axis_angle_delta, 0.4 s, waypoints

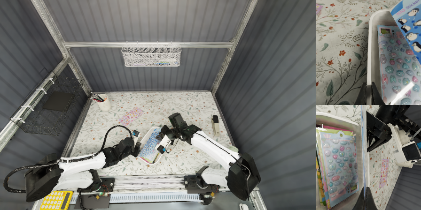R 211 -52 160, 13 74 -66, 40 57 72, 2. L 214 66 66, 60 -46 -65, -53 -84 11, 6. Camera -126 -47 876, 64 -1 -77, -2 -100 0

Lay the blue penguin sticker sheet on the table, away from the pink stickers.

right position: 1.0 -0.8 -0.6; rotation: -0.70 -0.53 -0.48 4.6; gripper: 0.0
left position: 0.0 0.0 0.0; rotation: -0.83 -0.55 -0.04 0.1; gripper: 0.0
